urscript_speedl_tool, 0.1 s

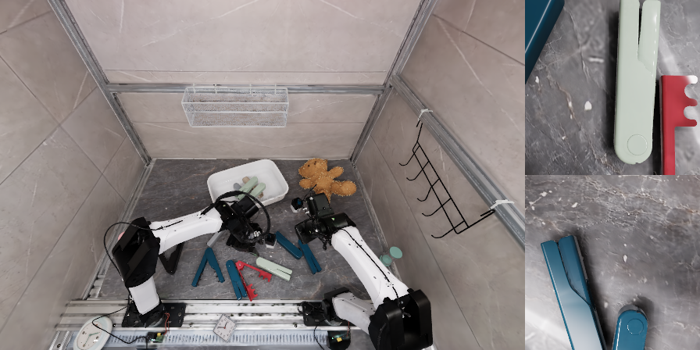R 154 756 365, -23 90 36, 87 3 49, 30. L -10 791 312, 49 85 -19, -34 -1 -94, 42. Camera 884, 1 76 65, 100 -1 0

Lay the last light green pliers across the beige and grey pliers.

speedl(in_tool([0.000, 0.000, 0.000, 0.00, 0.00, 0.00]), a=5) # right
rq_move(173) # right
speedl(in_tool([0.004, 0.011, 0.052, -0.01, 0.01, 0.03]), a=5) # left
rq_move(141) # left
